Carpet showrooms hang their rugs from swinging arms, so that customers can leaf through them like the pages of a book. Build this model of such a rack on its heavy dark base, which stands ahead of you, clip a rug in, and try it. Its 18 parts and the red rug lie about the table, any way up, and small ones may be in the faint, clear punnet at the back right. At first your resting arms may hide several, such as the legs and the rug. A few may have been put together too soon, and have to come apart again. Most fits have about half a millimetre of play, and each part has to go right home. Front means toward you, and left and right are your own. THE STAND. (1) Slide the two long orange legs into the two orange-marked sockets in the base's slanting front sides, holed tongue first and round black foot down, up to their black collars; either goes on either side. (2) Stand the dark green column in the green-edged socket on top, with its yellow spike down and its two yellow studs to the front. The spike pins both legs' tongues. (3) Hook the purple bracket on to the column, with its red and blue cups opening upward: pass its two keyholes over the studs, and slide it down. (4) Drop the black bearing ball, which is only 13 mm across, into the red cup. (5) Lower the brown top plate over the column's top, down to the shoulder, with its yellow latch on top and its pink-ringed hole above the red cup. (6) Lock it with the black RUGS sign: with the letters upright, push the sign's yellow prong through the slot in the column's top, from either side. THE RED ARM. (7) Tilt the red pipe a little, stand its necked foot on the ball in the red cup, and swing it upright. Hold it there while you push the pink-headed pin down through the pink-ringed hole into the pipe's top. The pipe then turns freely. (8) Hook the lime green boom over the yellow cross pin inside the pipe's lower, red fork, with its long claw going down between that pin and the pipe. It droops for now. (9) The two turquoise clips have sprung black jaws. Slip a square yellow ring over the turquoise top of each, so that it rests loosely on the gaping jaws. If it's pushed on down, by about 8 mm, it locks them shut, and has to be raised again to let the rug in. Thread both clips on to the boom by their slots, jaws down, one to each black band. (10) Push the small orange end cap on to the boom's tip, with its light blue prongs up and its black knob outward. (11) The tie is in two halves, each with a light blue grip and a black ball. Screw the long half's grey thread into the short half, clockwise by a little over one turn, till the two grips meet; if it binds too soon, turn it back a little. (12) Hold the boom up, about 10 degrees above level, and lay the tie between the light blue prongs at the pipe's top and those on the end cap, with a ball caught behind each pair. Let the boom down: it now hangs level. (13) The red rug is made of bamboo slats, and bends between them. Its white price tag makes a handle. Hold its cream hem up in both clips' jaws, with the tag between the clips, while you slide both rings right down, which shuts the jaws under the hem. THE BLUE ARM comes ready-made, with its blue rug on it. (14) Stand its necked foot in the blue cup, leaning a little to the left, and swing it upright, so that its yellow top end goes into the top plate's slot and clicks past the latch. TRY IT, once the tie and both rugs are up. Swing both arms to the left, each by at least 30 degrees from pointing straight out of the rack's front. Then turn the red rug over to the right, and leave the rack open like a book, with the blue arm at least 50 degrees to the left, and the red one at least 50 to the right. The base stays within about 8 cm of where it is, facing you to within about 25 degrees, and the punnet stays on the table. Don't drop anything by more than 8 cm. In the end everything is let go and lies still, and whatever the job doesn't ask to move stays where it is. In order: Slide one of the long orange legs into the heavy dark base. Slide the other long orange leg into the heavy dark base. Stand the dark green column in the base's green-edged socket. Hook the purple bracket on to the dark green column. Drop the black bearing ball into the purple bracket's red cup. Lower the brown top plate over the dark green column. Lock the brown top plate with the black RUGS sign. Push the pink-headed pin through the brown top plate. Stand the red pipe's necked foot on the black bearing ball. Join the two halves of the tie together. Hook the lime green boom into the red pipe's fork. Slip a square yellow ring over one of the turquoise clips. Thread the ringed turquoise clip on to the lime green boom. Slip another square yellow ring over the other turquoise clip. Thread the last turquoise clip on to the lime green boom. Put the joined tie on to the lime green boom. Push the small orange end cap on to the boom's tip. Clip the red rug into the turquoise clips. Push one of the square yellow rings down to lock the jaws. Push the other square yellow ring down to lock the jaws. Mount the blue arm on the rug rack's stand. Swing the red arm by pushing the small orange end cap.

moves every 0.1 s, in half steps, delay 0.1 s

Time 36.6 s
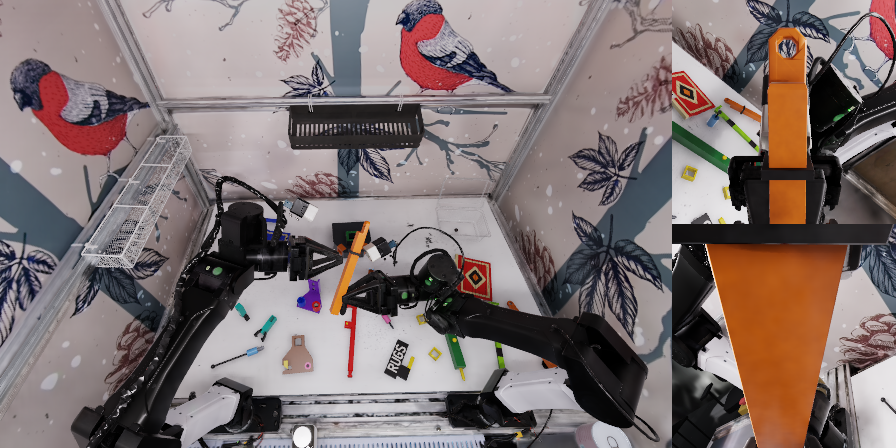C549 R500640321402491481479562576018 L500625334597521511521438425031

L521508498
L524504500
L519504506
L518502508
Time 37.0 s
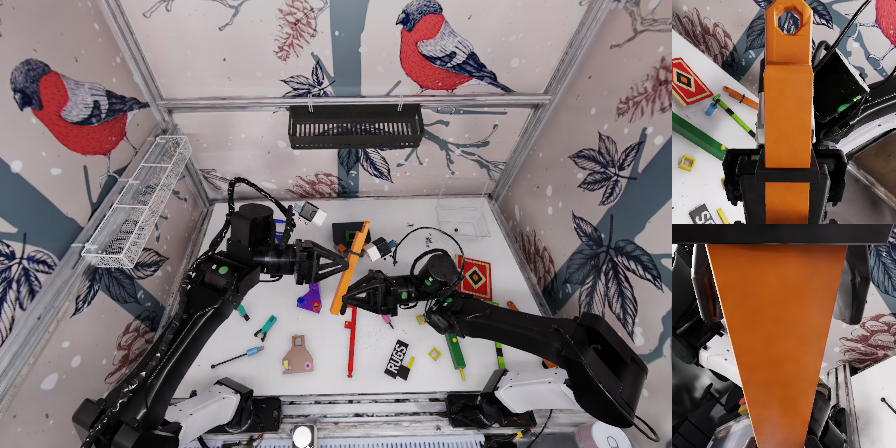C549 R500640321402491481479562576018 L503627333597524509522438425031

L520502509
L518502508
L511502509
L503502512
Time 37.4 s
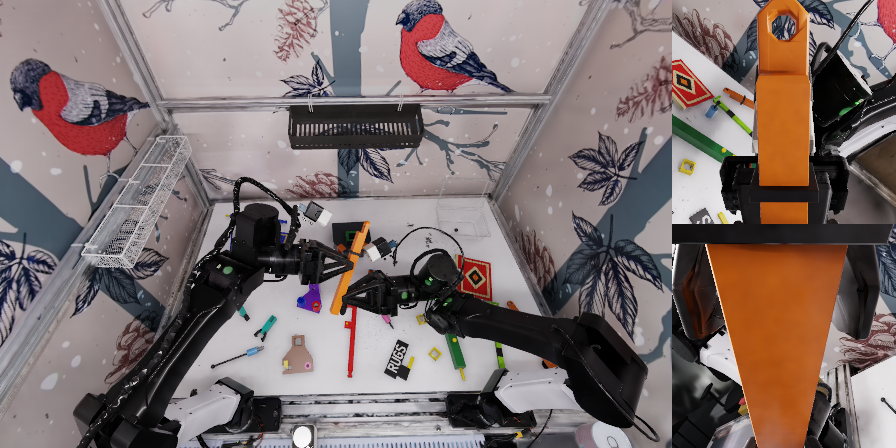C549 R500640321402491481479562576018 L505627333597524509522439424031

L500502509498496499469
L501502507498496499469
L502502505498496499483
L502502505498496499483
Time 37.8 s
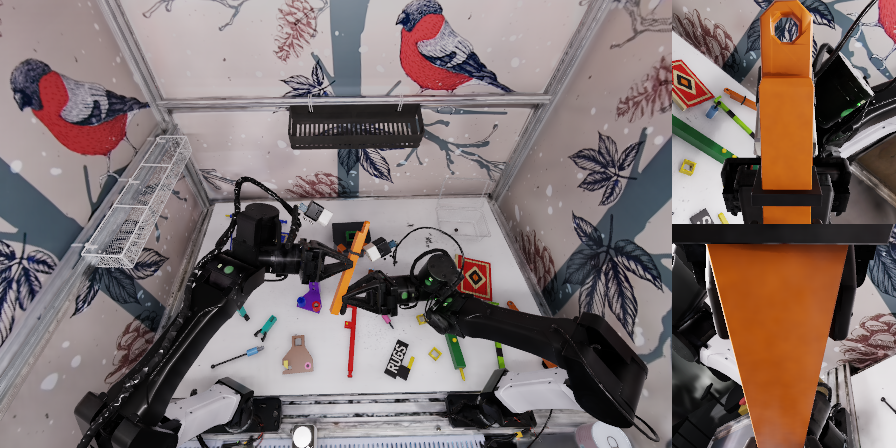C549 R500640321402491481479562575018 L505627334597524509522439424018

L502502505498498499483
L502502505
L502502505
L502502505
L500502504
L500502504
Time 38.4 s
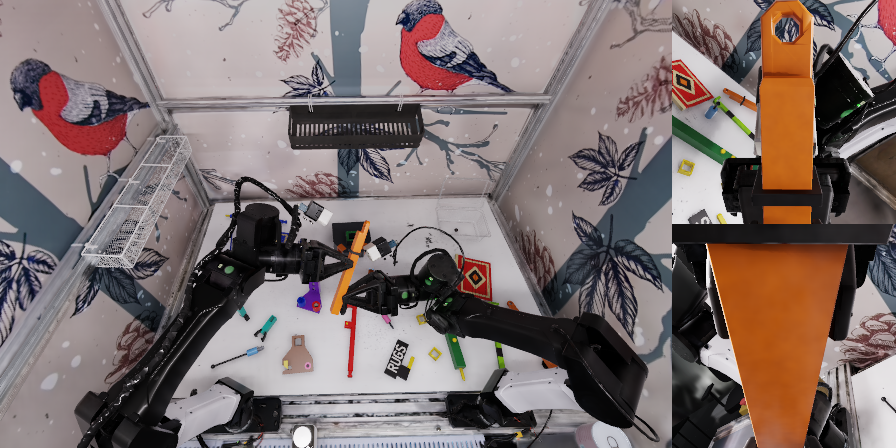C549 R500640322402491481479563575018 L505627334597524509522438425018

hold
hold
R498500499502500501514
R498500499502500501514
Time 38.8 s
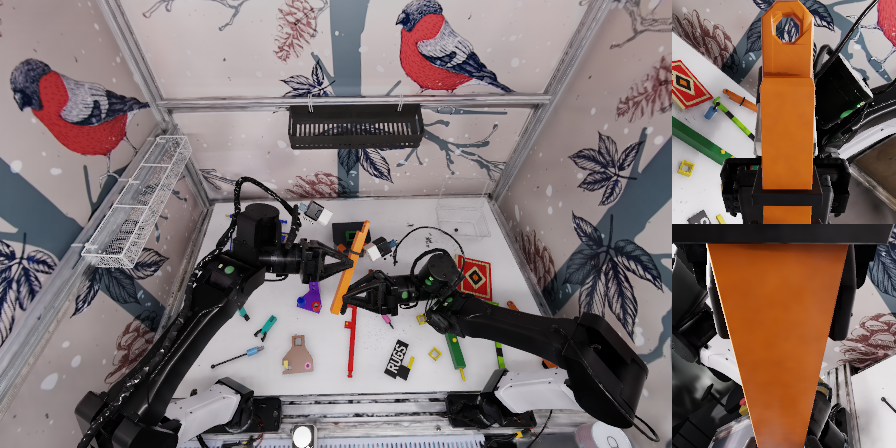C549 R500640322402491481480563575018 L505627334597524509522438425018

R500500500500500500512
hold
R516506507 L500498496
R533508510 L500498496
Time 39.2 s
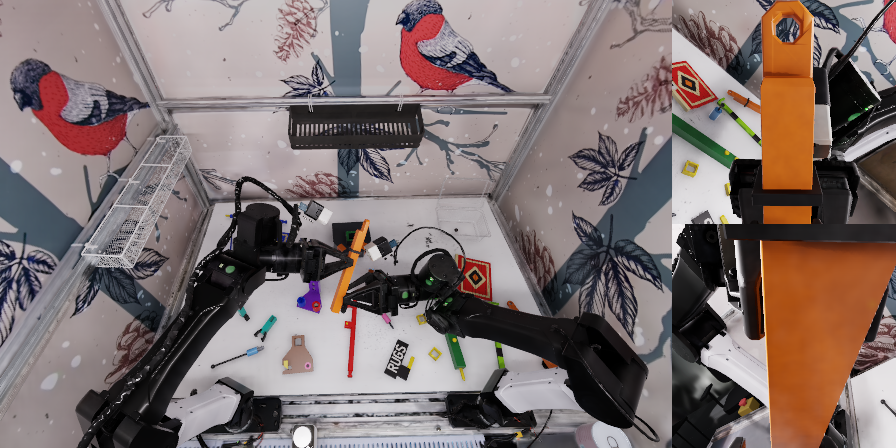C549 R500640322402491481479562576030 L505628335596524511524438425018

R559510511 L500498496
R574512507 L500498496
R554508498499494497500 L500508524507494508490
R525506487497490497500 L498516554513488515490
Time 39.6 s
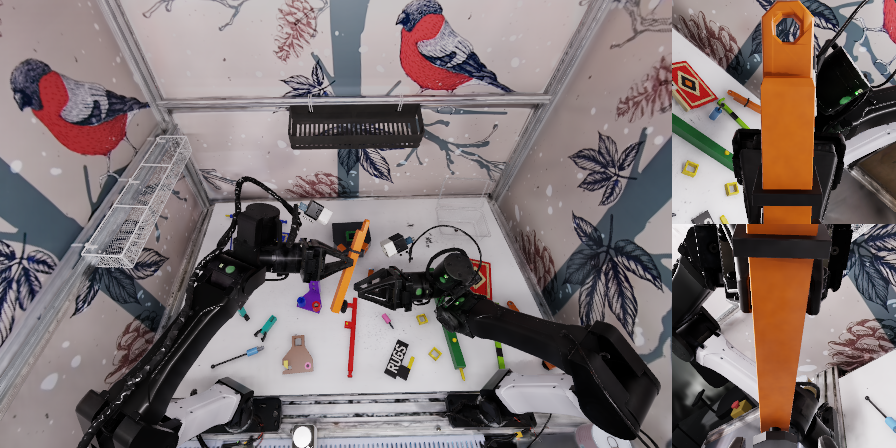C549 R509641326402490485483561577030 L505628335596524511524438425018

R506506483497490497500 L498522574518482519490
R501510487495490496500 L489504587530478522490
R500508489495492498500 L482488588539474524490
R500508491495494498500 L477458584549474522490
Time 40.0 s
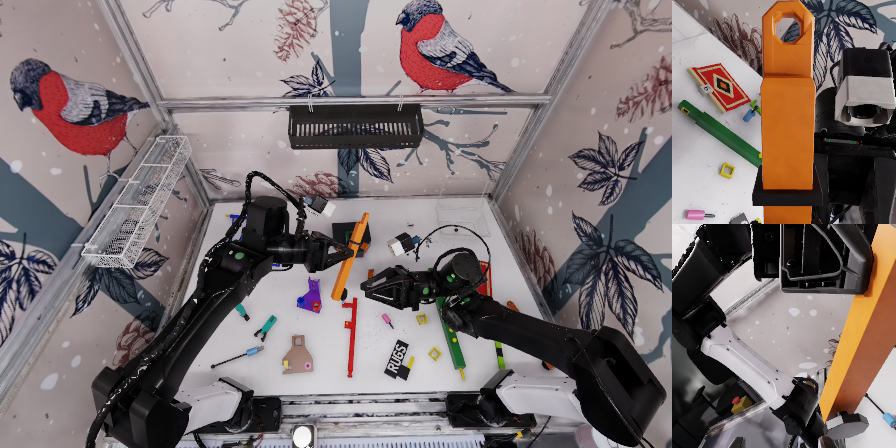C549 R512640325402490483481560578030 L505632346593532519534445424018

R500508496495496498500 L472442577552474521490
R499508497495498498500 L468428567552476521490
R498506499 L466422561552476521490
R498506499 L472444542538482517490
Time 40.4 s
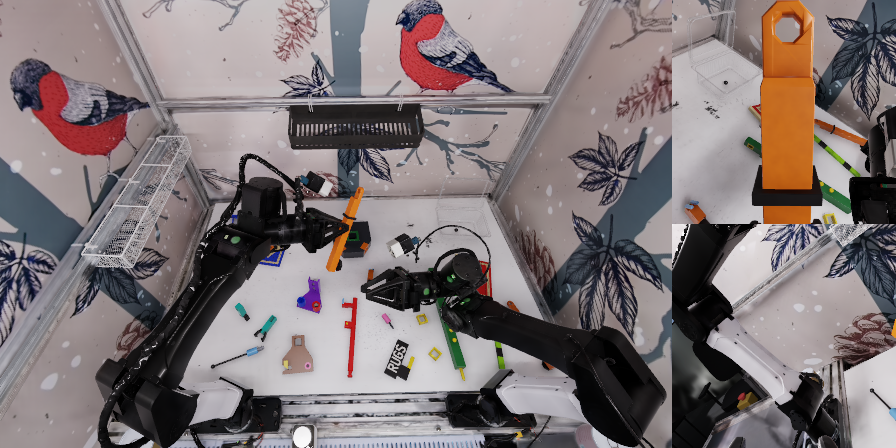C549 R512641324402491482480561576030 L502623357587532537547468418018

R497504501 L471448540536482518490
R497504501 L467448544537478519490
L472456538530482516490
L467460549530478520490
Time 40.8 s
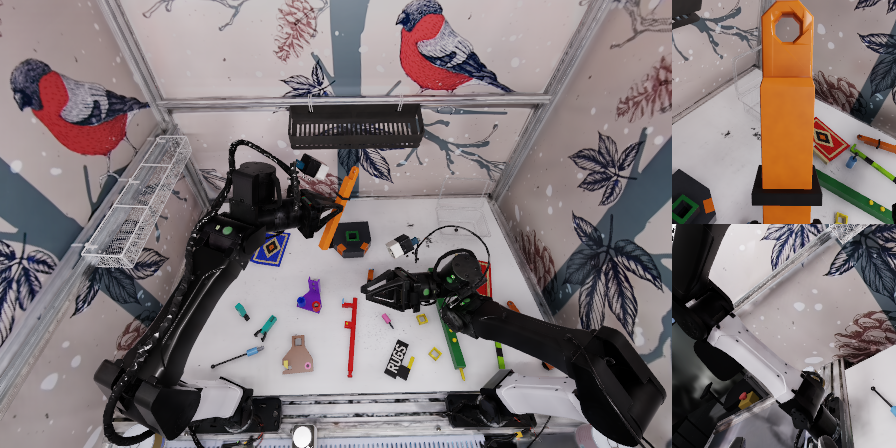C549 R512641324402491482480562576030 L499614362581530550555487418018

L461468562530476527490
L463500573524476530490
L466532575514478533490
L472558573505480533490
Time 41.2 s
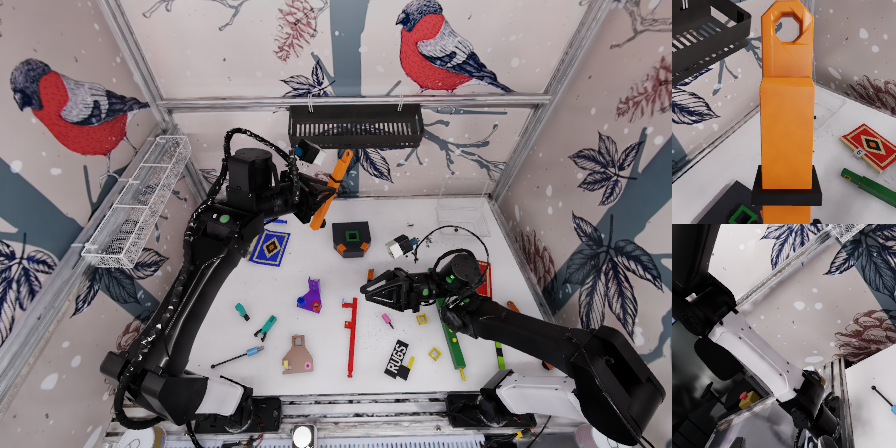C549 R512641324402491481480562576030 L495611371573531561563503423018

L479540552502484525490
L478540543501488522490
L478540538499490522490
L480552544498490523490
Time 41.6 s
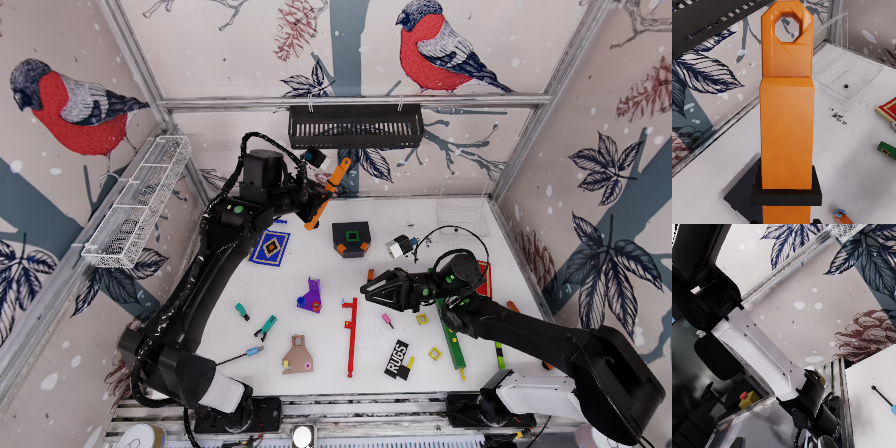C549 R511641324402491481480562576030 L493622379564542564567509426018

L484544536498492519490
L485554533494492519490
L482560529492494518490
L482576531488494521490
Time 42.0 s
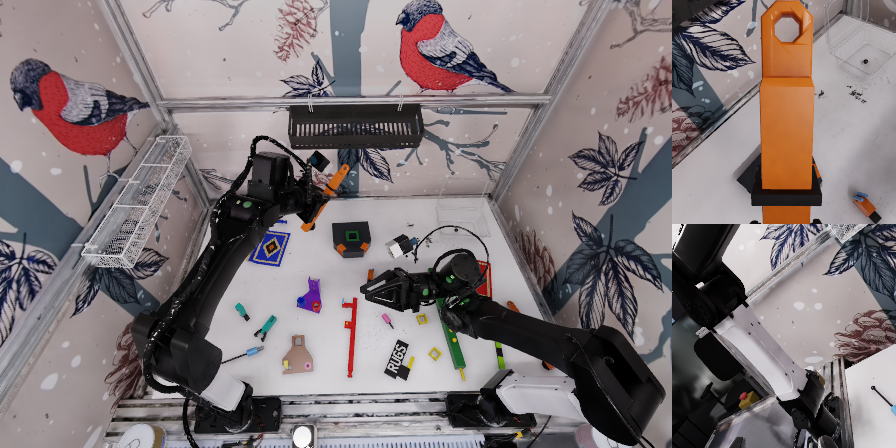C549 R511641324402491482480562576030 L491630385559549564568512428018

L484566526490494517490
L484576521487494518490
L483580519487494520490
L482592520484496521490
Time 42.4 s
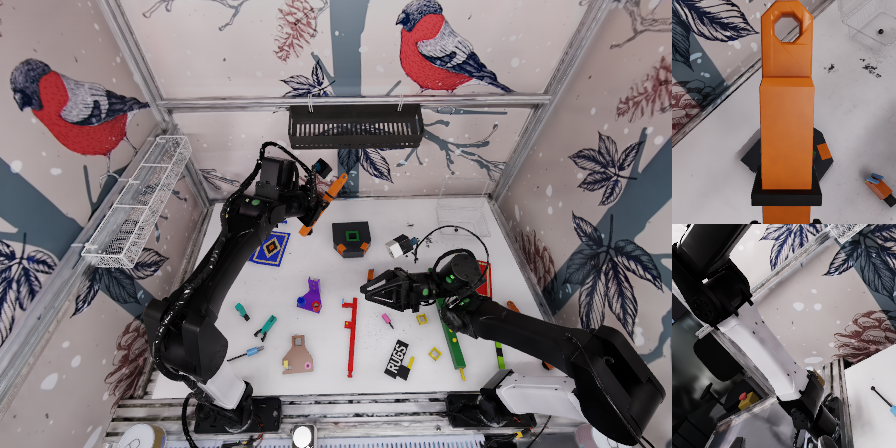C549 R511641324402491482480562576030 L490640388554557562568513428018

L484578517485496518490
L482582511483496519490
L479582508485496519490
L479592508482498520490
